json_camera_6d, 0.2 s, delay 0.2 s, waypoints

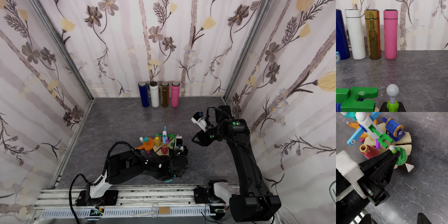R 144 130 712, -53 31 79, 71 -34 61, 45. L 57 158 829, 1 -76 65, 100 0 -1, 10. Camera 877, 0 -64 -77
{"right": {"position": [0.144, 0.130, 0.712], "rotation": [-0.463, -0.885, 0.039, 0.710, -0.344, 0.615], "gripper": 0.045}, "left": {"position": [0.057, 0.158, 0.829], "rotation": [-0.007, -0.648, -0.761, 1.000, 0.002, -0.011], "gripper": 0.010}}

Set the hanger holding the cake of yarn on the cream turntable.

{"right": {"position": [0.142, 0.131, 0.710], "rotation": [-0.459, -0.888, 0.030, 0.709, -0.346, 0.614], "gripper": 0.046}, "left": {"position": [0.057, 0.157, 0.829], "rotation": [-0.004, -0.647, -0.763, 1.000, 0.000, -0.006], "gripper": 0.000}}
